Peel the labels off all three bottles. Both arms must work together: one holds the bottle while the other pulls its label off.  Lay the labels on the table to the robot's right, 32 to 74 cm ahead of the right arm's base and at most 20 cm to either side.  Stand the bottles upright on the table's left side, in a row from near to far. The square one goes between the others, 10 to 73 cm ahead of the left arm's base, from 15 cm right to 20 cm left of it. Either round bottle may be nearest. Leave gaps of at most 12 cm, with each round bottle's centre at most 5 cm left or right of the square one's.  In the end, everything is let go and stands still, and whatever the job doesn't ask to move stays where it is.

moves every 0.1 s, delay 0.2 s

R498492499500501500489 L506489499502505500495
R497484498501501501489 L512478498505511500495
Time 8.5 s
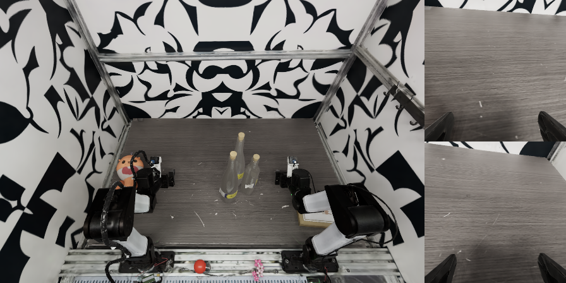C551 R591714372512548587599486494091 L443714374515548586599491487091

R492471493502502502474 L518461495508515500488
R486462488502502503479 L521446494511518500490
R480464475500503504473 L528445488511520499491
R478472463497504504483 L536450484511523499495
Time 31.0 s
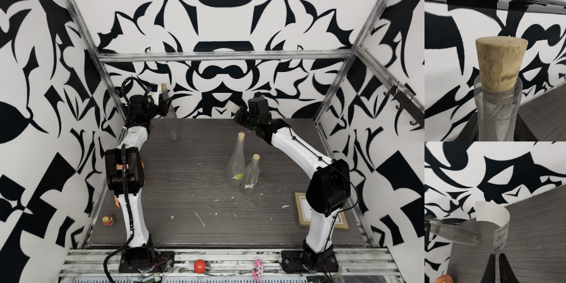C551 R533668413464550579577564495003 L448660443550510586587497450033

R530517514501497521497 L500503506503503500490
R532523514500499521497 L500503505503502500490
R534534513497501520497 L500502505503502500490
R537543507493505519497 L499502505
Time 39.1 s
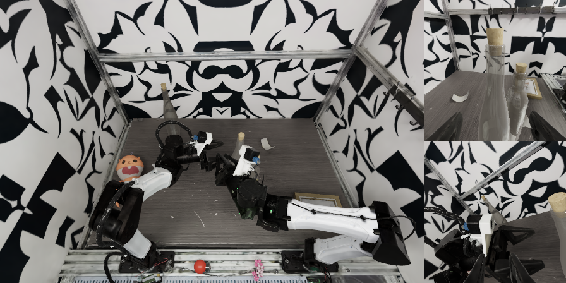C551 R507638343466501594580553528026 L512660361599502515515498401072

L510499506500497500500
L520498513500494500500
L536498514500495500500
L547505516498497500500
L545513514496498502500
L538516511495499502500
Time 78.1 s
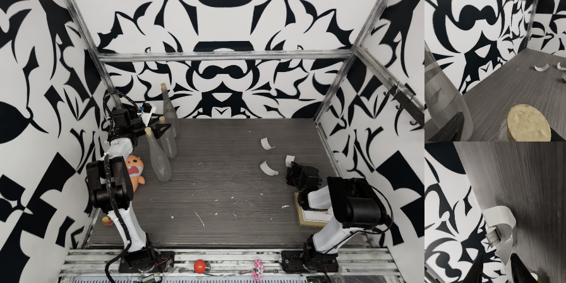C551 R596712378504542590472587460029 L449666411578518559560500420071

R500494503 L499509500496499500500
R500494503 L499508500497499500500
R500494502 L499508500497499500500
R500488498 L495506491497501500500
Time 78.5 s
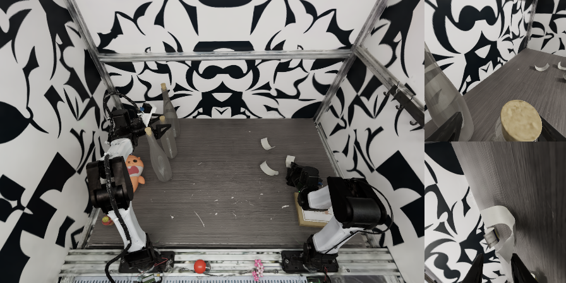C551 R596713377504543590472587460029 L449667410578518559560500420072

R500482495 L490504482497504500500
R500472488 L479497475498503500500
R500469482 L472487470500502499500
R499470479 L473481473502500499500
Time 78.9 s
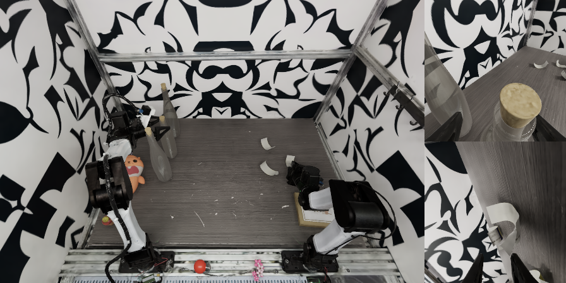C551 R596707377504539592472589463029 L445670408578521559560497420072

R499475480495500500500 L479479478503500500500
R499485483493500500500 L491485486
R499490488493500500500 L500491491
R499497494494500500500 L504492495501503499500
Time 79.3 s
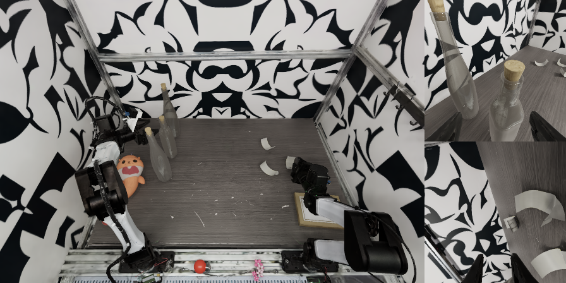C551 R596693372505536593472590467029 L435666402576521562563498423072

R499500497495499500500 L505491496501503499500
R500501499497500500500 L504490497502503499500
R500498501 L504490497502503499500
R499494502 L503490498502502500500
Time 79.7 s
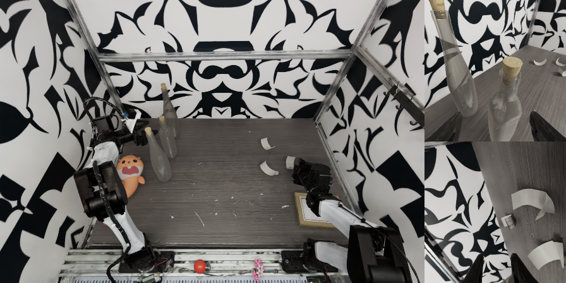C551 R596694369505542591472588461029 L435667401577521561563496422072

R499493503 L502491499
R500493502 L502491500
R501494502 L501492500
R500496501 L501496500
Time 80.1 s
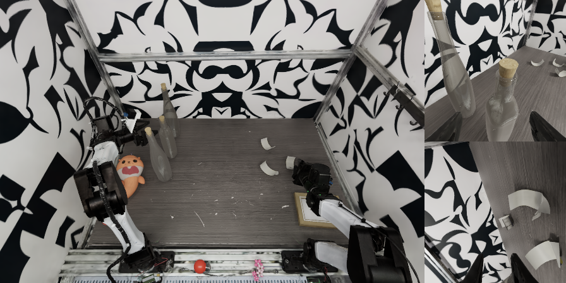C551 R596693370505542591472588461029 L435665401578520560561497421072

hold
hold
hold
hold
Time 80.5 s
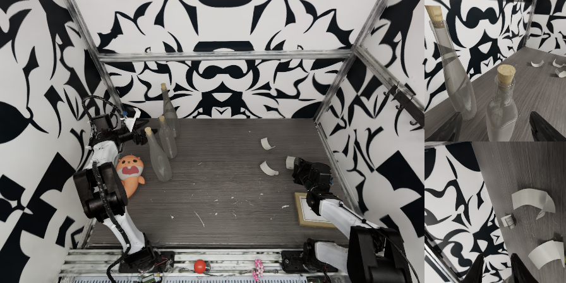C551 R596693370505541591472588462029 L436664401578520560561498421072

hold
hold
hold
hold
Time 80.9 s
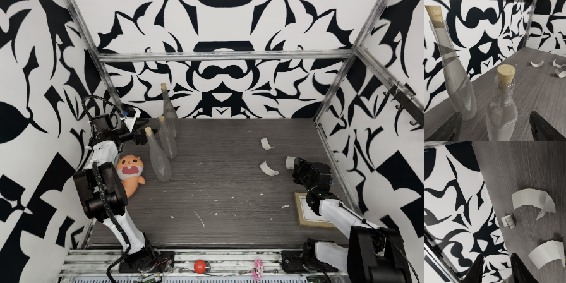C551 R596693370505541591472588462029 L436664401578520560561498421072

hold
hold
hold
hold
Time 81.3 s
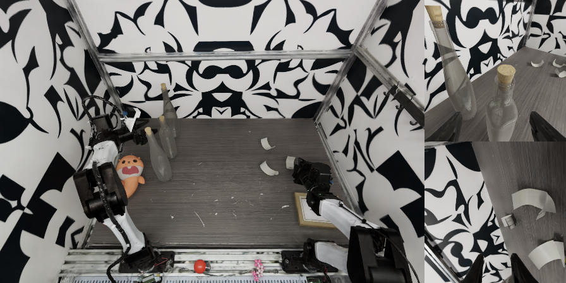C551 R596693370505541591472588462029 L436664401578520560561498421072

hold
hold
hold
hold
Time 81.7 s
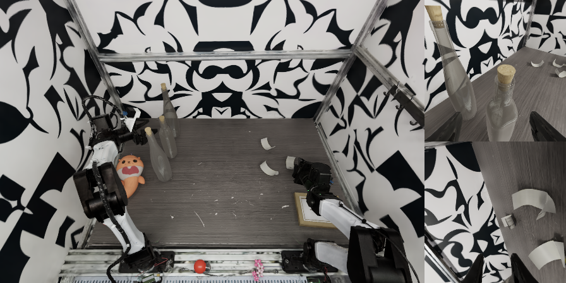C551 R596693370505541591472588462029 L436664401578520560561498421072

done
